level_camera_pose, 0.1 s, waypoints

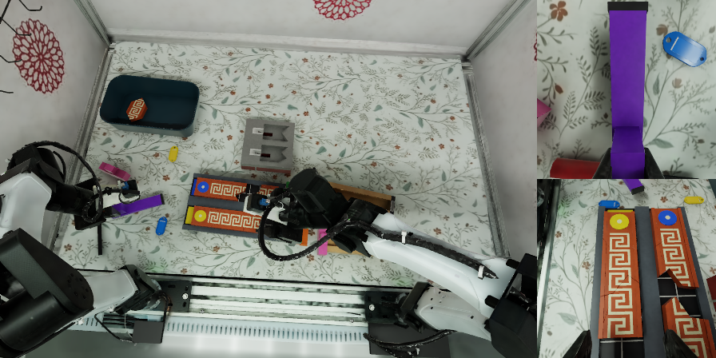R 3 687 154, -71 69 11, 13 -2 99, 59. L -362 737 182, 21 97 8, 30 1 -95, 20. Camera 800, 2 94 34, 100 -2 0
R501672288429569511513498599059 L409684295521597508530501405020

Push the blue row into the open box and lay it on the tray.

R507671290429570508512501599064 L413680298523597505524500403004
